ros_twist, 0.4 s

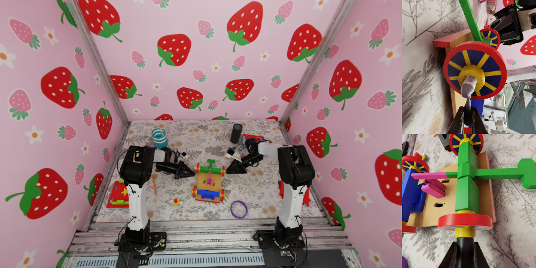R 318 -112 51, -18 80 -58, 88 -13 -45, 19. L 304 94 47, -18 -95 -26, -4 -25 97, 10. Camera -132 66 863, 67 -2 -74, -2 -100 1

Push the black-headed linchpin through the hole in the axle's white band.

right_twist: {linear: {x: 0.000, y: 0.000, z: 0.000}, angular: {x: 0.00, y: 0.00, z: 0.00}}
right_gripper: {position: 0.000}
left_twist: {linear: {x: 0.014, y: -0.002, z: 0.002}, angular: {x: 0.00, y: -0.01, z: 0.00}}
left_gripper: {position: 0.000}
